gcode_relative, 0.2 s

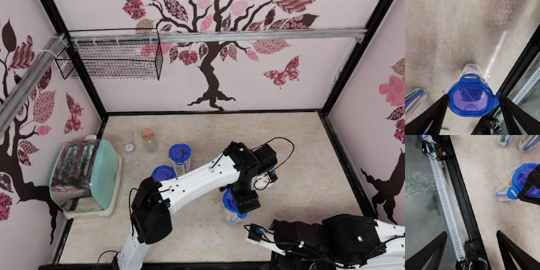R 35 -109 188, 14 47 -87, 95 -30 -1, 83. L 202 -61 160, 4 -9 -99, -95 -31 -1, 86. Camera -125 51 882, 64 1 -77, -1 -100 -2

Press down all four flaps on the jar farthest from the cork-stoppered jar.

T1 G91 G1 X0.0 Y0.0 Z0.0 A0.0 B0.0 C0.0 S82.3
T2 G91 G1 X3.5 Y0.7 Z-2.1 A0.9 B-3.5 C0.5 S85.5
